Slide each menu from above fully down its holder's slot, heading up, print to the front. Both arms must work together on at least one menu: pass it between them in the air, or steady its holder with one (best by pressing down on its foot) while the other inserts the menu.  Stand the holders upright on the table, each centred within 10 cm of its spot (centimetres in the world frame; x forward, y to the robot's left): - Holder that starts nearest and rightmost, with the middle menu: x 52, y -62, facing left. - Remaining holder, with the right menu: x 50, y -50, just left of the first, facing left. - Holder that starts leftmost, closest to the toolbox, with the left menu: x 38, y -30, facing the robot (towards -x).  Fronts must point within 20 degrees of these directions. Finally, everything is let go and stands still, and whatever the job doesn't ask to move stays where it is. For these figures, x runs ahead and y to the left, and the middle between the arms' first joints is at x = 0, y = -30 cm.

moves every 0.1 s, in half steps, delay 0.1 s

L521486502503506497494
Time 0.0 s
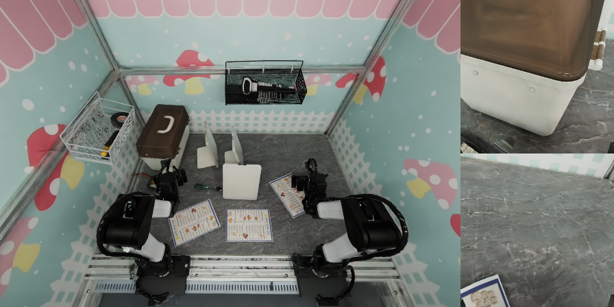C552 R595701377513541590598480495094 L429698379471532590596503529094

L542472503504510493494
L582444505508520485491
L614418508513528478494
L630404506514532474491
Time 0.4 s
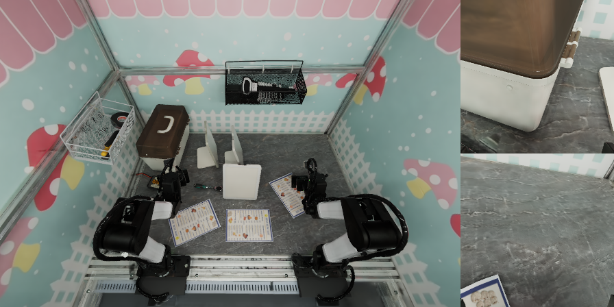C552 R595701377513541590598480495094 L437694379478532592597500523084

L633406503511532472494
L632420491502532470491
L633426485498534471493
L632426475492534471490
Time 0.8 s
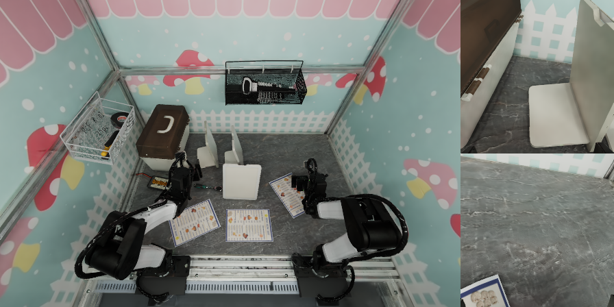C552 R595701377513541590598480495094 L459680379499527596599486505073

L632426468490534472493
L634430459484534473489
L632436452481534476492
L632444444475534478489
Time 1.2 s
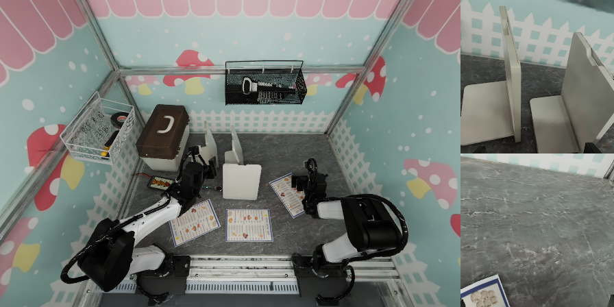C552 R595701377513541590598480495094 L484667374524530592595471484058

L630448438471534479492
L628456430466534482488
L629470426459532488491
L629496419451530497487
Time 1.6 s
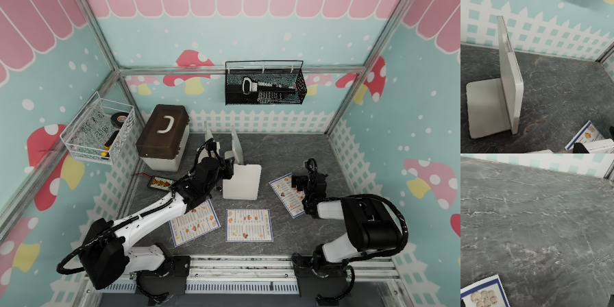C552 R595701377513541590598480495094 L503658366543535583587460472045

L628514414447530502491
L619538410442526509495
L610552408438522515500
L599574407435516522500
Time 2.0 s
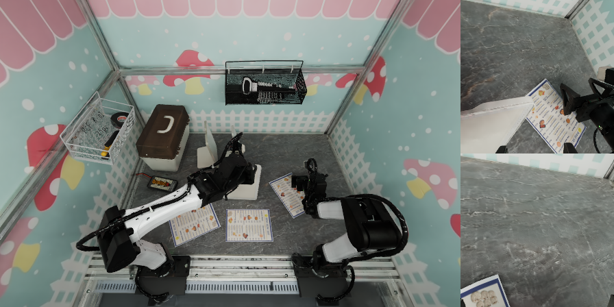C552 R595701377513541590598480495094 L529659351556556561582452468034

L588590404433510529500
L570612406433504537500
L556624408435500543500
L532636413438494548500
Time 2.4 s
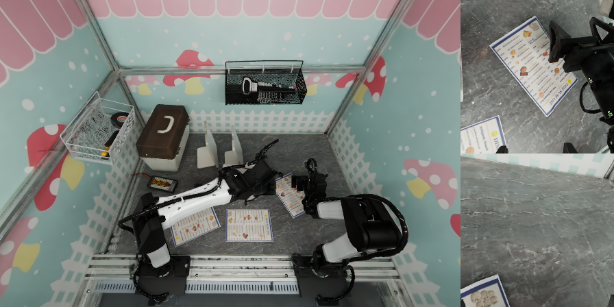C552 R595701377513541590598480495094 L544671340551576540586455476034

L514640415439490552500
L495644421442486555500
L484644426445482556500
L472622435456482551500
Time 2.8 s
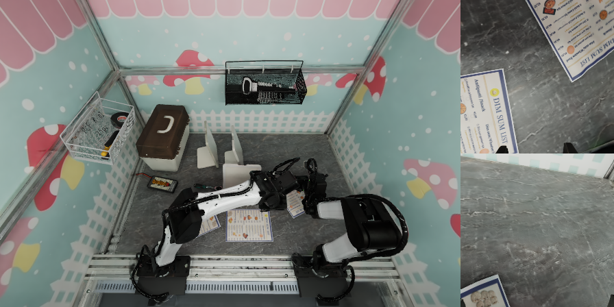C552 R595701377513541590598480495094 L550693329529594517596473489034

L468598444465484545500
L471550460477488529500
L481516474486492516500
L485498483492496508500
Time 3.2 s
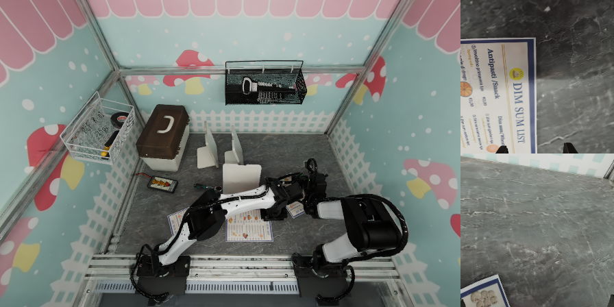C552 R595701377513541590598480495094 L547709323510600502600490499034

L489496489496498507500
L489498491496498507500
L491498490496498507500
L494500491497498505500
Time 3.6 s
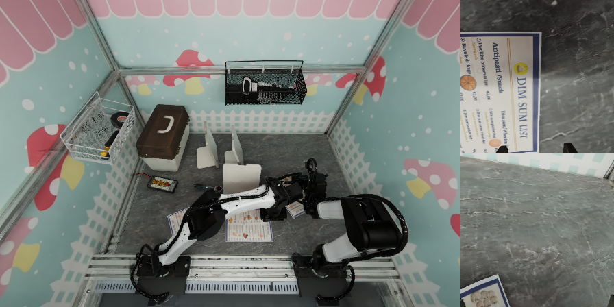C552 R595701377513541590598480495094 L547708322509600501600491500034

L494506493
L494508493
L495508497
L498506499
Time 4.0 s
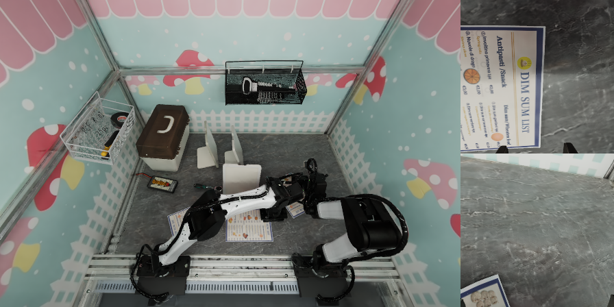C552 R595701377513541590598480495094 L546708321507600500600493501034

L498504501
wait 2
L501508502
L501514502
L501520504
L503520503
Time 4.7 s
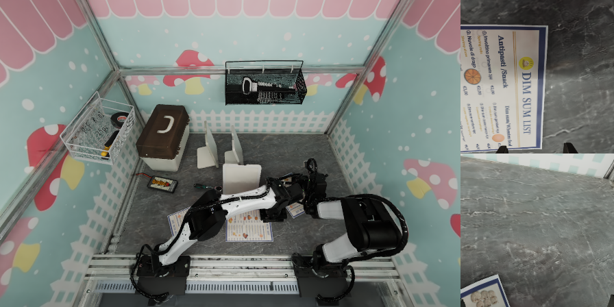C552 R595701377513541590598480495094 L546709321507600500600493501034

L505518505
L506518507
L506518507
L505518505
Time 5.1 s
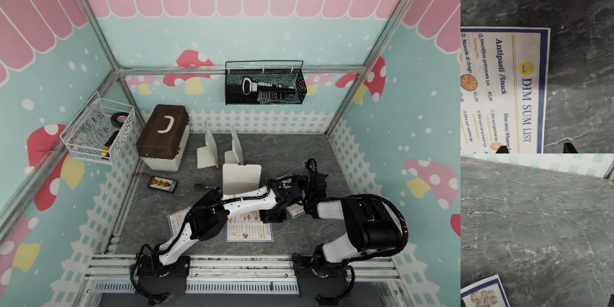C552 R595701377513541590598480495094 L546712321506600499600494501034

L506518507
L506518507
L506520507
L504518507
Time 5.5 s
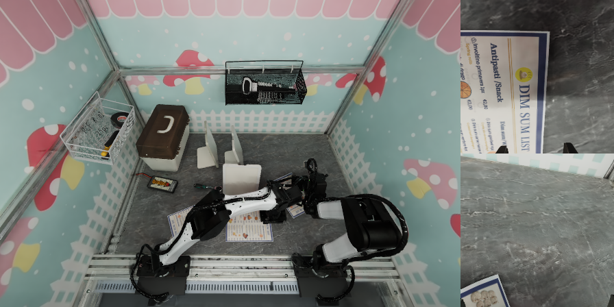C552 R595701377513541590598480495094 L547714322506600499600494501034

L504518505
L502518506
L502516506
L504516505
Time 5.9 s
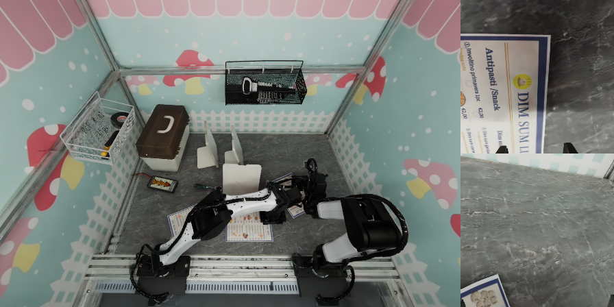C552 R595701377513541590598480495094 L547716322506600499600494501034

L504518507
L504516505
L502518506
L502518506
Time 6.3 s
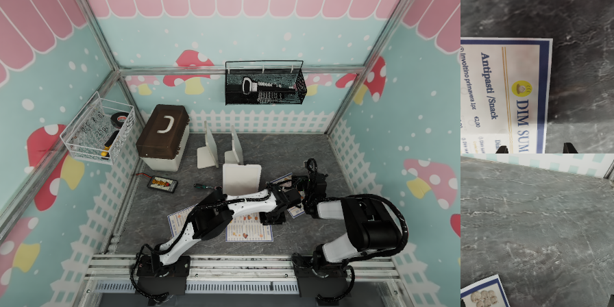C552 R595701377513541590598480495094 L547719322506600499600494501034

L502514506
L502516506
L502518506
L502516506
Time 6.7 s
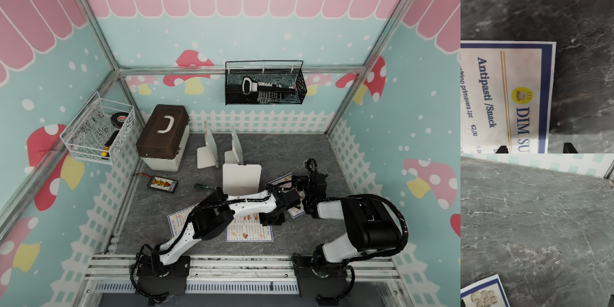C552 R595701377513541590598480495094 L547721322506600499600494501034

L502518506
L504518505
L502514506
L502516506
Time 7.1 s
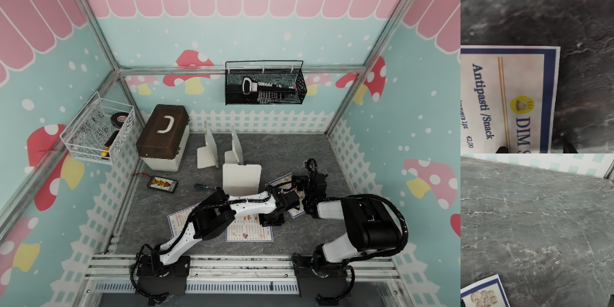C552 R595701377513541590598480495094 L547723322506600499600494501034

L499522504
L500500500
hold
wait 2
L502500501499500498466
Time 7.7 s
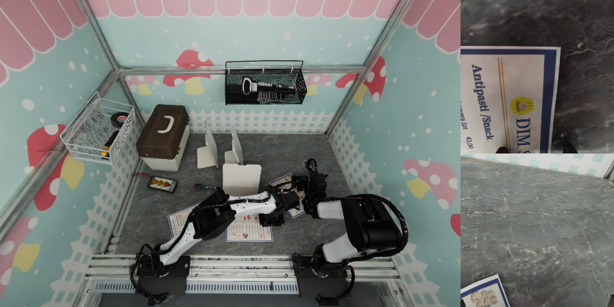C552 R595701377513541590598480495094 L547723322506600499600494501034

L502500501499500498466
L501502502500500500487
L498502501501500502493
L498502501501500502493
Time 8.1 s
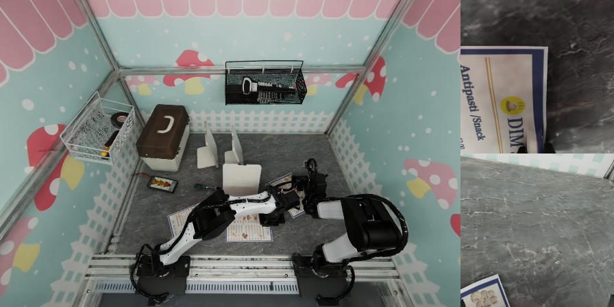C552 R595701377513541590598480495094 L548723322507600500600493501008

L498502501501500502493
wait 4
L498496501
L496492501
L494480502501500498493
L492468502
L486444504500500492493
L481418505501498487493
L475382509501496481493
L479352516503494472493
L476332525505488465493
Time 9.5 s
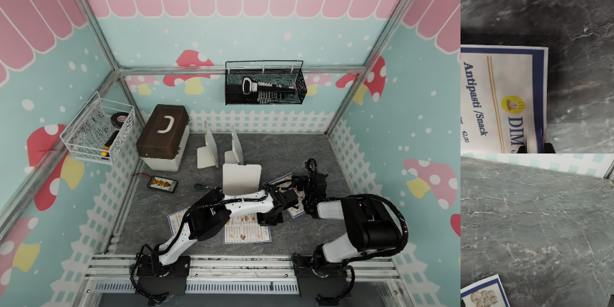C552 R595701377513541590598480495094 L544713321511599499599489502008

L470326527505484464493
L464328528506476461493
L463328531505470457493
L462332535508462454493
